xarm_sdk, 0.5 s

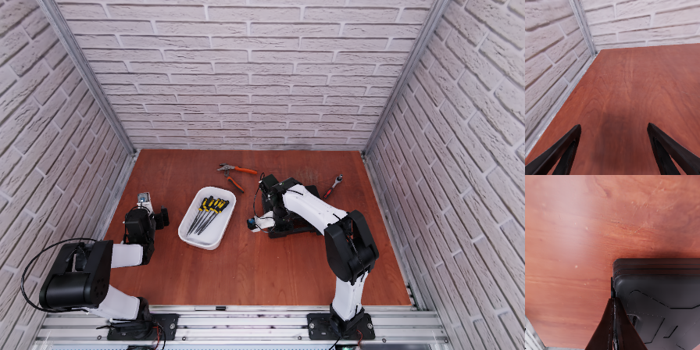R 294 -126 76, -1 -1 -100, 99 16 -1, 0. L 375 369 69, 85 30 -42, 25 -95 -17, 85. Camera -104 -48 901, 62 -1 -79, 0 -100 2
right.set_servo_cartesian([293.9, -125.7, 75.8, -179.3, 0.6, 99.0])
right.set_gripper_position(0)
left.set_servo_cartesian([375.2, 368.9, 68.7, -157.8, -62.7, -5.3])
left.set_gripper_position(850)

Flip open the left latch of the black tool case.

right.set_servo_cartesian([288.0, -130.8, 54.0, -176.0, 1.8, 98.7])
left.set_servo_cartesian([375.2, 368.9, 68.8, -157.8, -62.7, -5.3])
